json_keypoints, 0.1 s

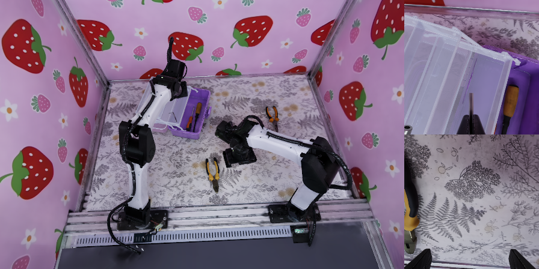R 191 -94 88, -4 -3 -100, 15 -99 3, 74. L 523 154 165, 57 1 -82, 5 -100 3, 3. Camera -166 48 971, 50 0 -87, -4 -100 -3
{"right": {"points": [195.6, -90.0, 208.2, 183.9, -47.6, 87.2, 198.2, -140.0, 89.6]}, "left": {"points": [454.5, 153.6, 263.5, 523.7, 142.7, 165.4, 522.6, 166.1, 164.8]}}

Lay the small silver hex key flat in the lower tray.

{"right": {"points": [176.5, -18.8, 200.3, 169.4, 26.3, 79.8, 178.9, -67.2, 80.9]}, "left": {"points": [456.5, 158.1, 216.5, 524.7, 154.0, 117.3, 523.0, 173.9, 117.3]}}
